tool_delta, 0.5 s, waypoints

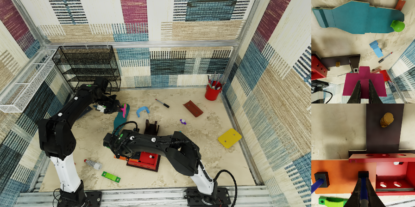R -127 803 319, 5 97 25, 98 0 -22, 10. L -211 709 536, 49 85 18, 5 -24 97, 11. Camera 881, -1 77 63, 100 2 0

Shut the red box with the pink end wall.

R500502498499500500515 L500500500500500500489
